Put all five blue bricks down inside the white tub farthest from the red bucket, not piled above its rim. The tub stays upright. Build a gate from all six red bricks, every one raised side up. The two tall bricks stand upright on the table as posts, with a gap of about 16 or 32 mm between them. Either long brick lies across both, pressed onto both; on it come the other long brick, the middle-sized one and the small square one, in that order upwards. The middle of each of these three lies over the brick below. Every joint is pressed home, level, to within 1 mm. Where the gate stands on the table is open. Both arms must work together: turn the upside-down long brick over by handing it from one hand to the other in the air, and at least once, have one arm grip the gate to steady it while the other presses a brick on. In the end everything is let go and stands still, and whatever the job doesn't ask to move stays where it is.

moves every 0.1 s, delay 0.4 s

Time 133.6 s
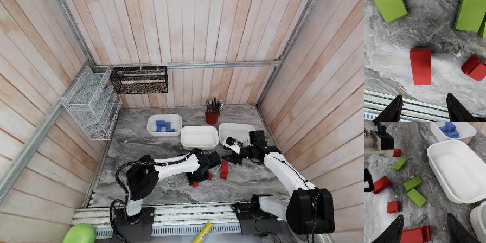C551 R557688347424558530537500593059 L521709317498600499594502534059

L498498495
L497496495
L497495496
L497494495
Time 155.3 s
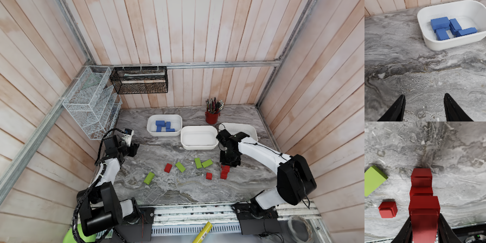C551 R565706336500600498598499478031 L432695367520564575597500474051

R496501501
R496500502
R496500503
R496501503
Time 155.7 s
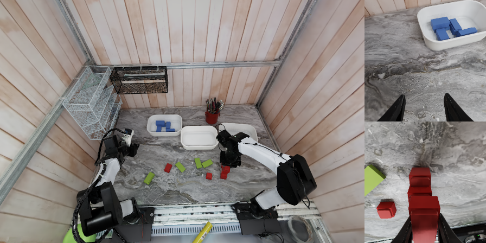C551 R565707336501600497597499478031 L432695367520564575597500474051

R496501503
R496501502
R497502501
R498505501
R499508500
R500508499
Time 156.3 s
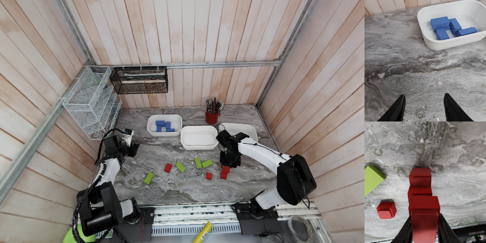C551 R565707336500600498598499478031 L432695367520564574597500474051

R500511499499500499490
R500514499498500498490
R500515499498500498490
R500517499497500498490
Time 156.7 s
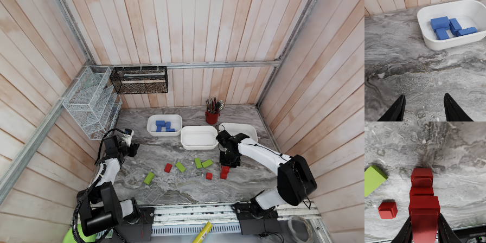C551 R564707336500600499598500478031 L432695367520564574597500474051

R500520499497500497490
R500521499496500497490
R500521499497500497490
R500520499497500498490
R500518499498500498490
R500519499497500498490
R500520499497500498490
R500520499497500498490
R500519499497500498490
R500519499497500498490
R500510499499500499490
R500500499500500500490
R500496499
R500490499
R499490500
R499490500
R499491502
R499491502
R503488505499501499490
R507485508498501498490
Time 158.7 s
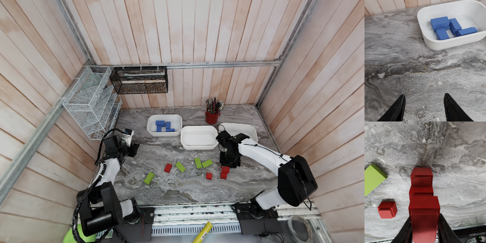C551 R564707336500600499598500479031 L432695367520564574597500474051

R506488507
R506496503497500498490
R505502499497500498490
R503504499
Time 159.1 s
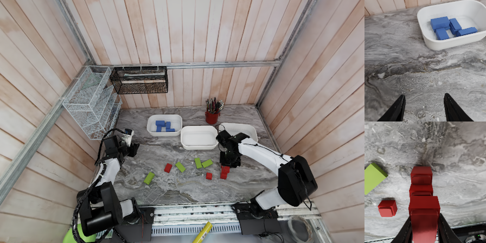C551 R564705336500600499598500479031 L432695367520564574597500474051

R502504499
R501505499
R501506499
R502506499
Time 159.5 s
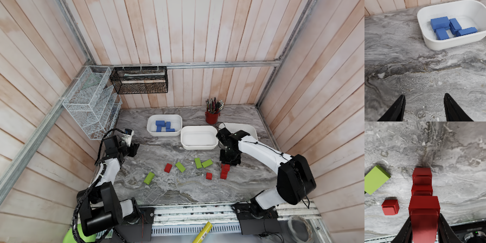C551 R564704337500600498598499478031 L432695367520564574597500474051

R502506499
R502505499
R502504499
R502504498
R502504498
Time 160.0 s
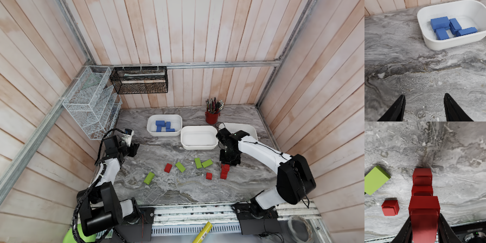C551 R564704337500600498598499478031 L432695367520564574597500474051

R502503498
R502502499
hold
hold
hold
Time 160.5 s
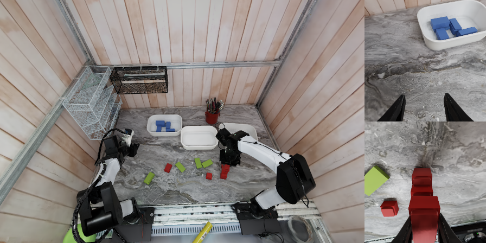C551 R564705337501600497598499478031 L432695367520564574597500474051

hold
R499500500
R497500499
R496501499
R496502499
R497503500
R498503500
R498503500
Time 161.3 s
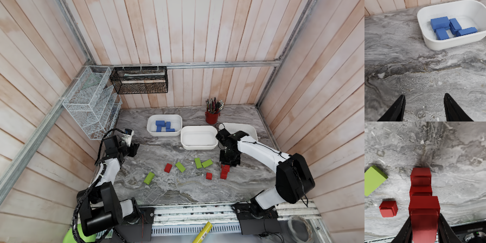C551 R564705336501600496597498477031 L432695367520564574597500474051

R498502500
R498501500
R498501500
R499501500
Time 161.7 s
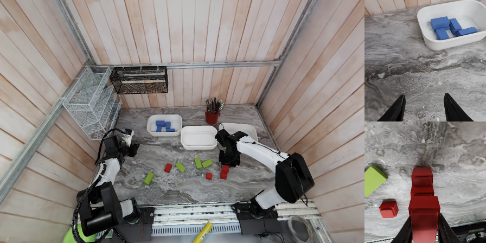C551 R564706336501600496597498477031 L432695367520564574597500474051

R499502500
hold
hold
R500501500
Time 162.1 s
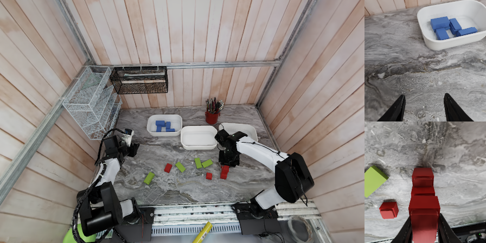C551 R564707336501600496597498477031 L432695367520564574597500474051

hold
R500505500
R500508500
R500508500
R501510499499499499490
R501513498
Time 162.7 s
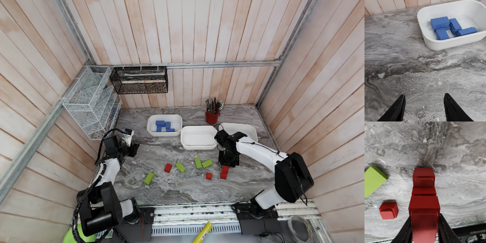C551 R563707336501600497597498478031 L432695367520564574597500474051

R501513498
R501515498497500498490
R502516498496500498490
R502517498496500498490
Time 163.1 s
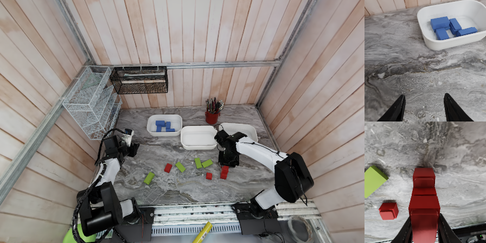C551 R563707336501600497597498478031 L432695367520564574597500474051

R502516498496500498490
R502516498496500498490
R502515498497500498490
R502515498497500498490
R502515498497500498490
R502516498496500498490
R502516498496500498490
R502516498496500498490
R502507498498500499490
R502498497500500500490
R502499497499500499515
R502500498499500500515
R502500499500500500513
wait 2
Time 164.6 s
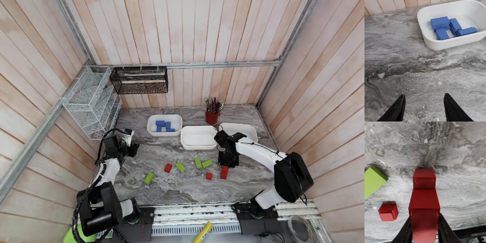C551 R563708336501600497598498478031 L432695367520564574597500474051

hold
hold
hold
R500493500
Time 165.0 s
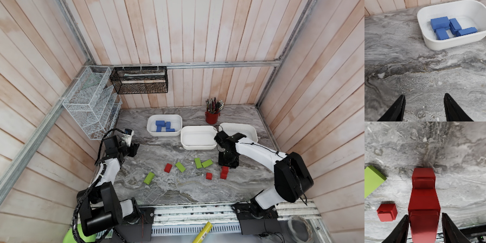C551 R563709336501600497598498478044 L432695367520564574597500474051

R500488500
R498476501501496500500
R497464502502493500500
R483462505503486501500
R471466502503481500500
R475479498501483499500
R472490498500483498500
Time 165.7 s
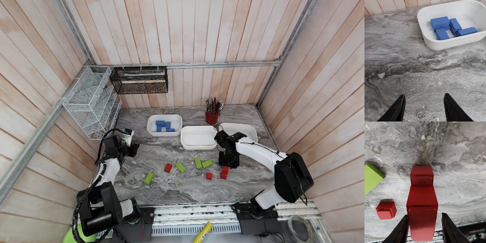C551 R563706336502600496598497478044 L432695367520564574597500474051

R469497499500482498500
R470497502501483498500
R463497503503481500500
R462498506504480501500
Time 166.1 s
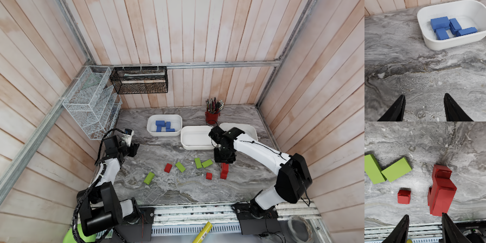C551 R555697337500600501600500494044 L432695367520564574597500474051

R465498506504482501500
R461500507504481501500
R459501508504479502500
R462501507504481502500
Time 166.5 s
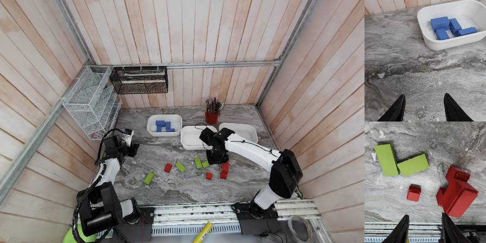C551 R545697336502600501599498511044 L432695367520564574597500474051

R459501507504480502509
R457501507504479502509
R460500507504481503505
R459502505503480503507
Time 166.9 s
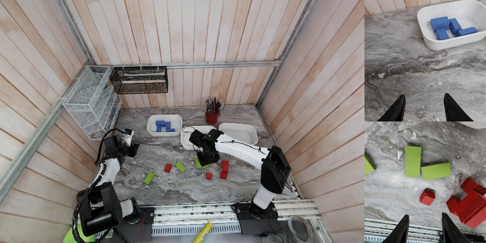C551 R534698337501600503595498530044 L432695367520564574597500474051

R458502505503479503507
R461501506503481503500
R458503504503479503508
R457504503503478503508
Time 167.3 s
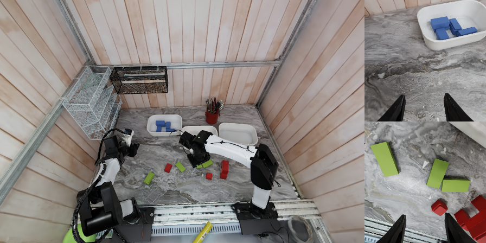C551 R523699337498600506588499548054 L432695367520564574597500474051

R460503504502480503500
R459505502502479503500
R457505502501478503500
R462504501501481503500
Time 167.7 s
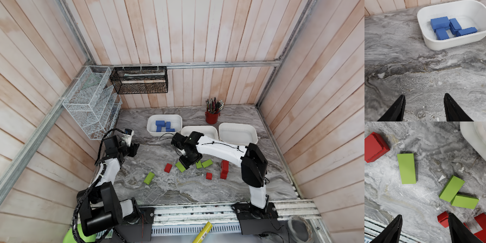C551 R511701339495600508578499563064 L432695367520564574597500474051

R464506499500481503500
R469507497500482502500
R471506498499484502500
R474507497499486502500
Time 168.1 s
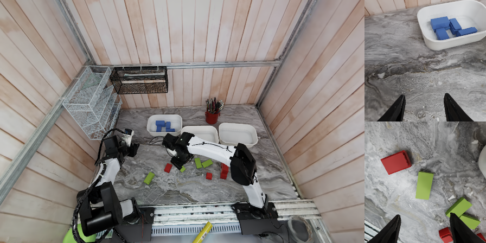C551 R499702340492599510565498576066 L432695367520564574597500474051

R478507496498487502500
R481507496498489502500
R484506495498491502500
R486506495498492502500
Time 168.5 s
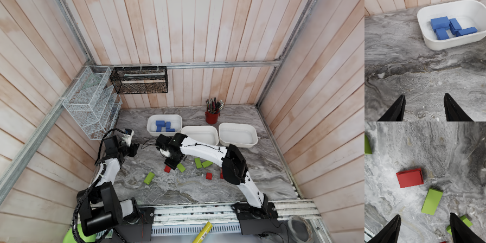C551 R491704341489599510553497585066 L432695367520564574597500474051

R486506495498492502500
R485507496499492502500
R486507496498493502500
R487508495498493502500
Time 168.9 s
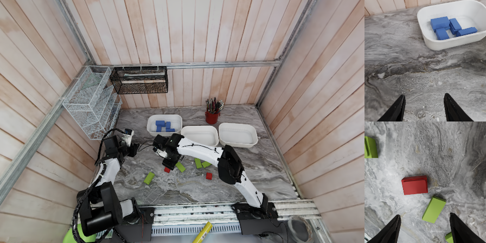C551 R488706342488599509546498589066 L432695367520564574597500474051

R487507496499493503500
R488505496499495503500
R488505496499496503500
R490505495498497502500
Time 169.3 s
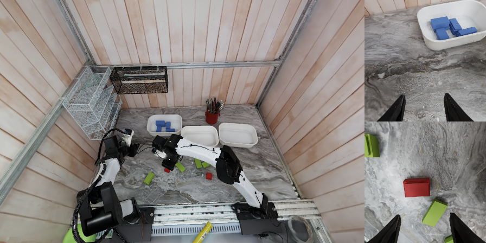C551 R486707341488599508541498591066 L432695367520564574597500474051

R491505495498497502500
R491505495498497501500
R491505495498497502500
R492504496498497502500
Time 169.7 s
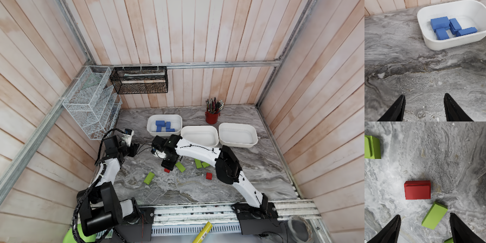C551 R485708341487599508539497592066 L432695367520564574597500474051

R495500498
R497498500
R498498501
hold
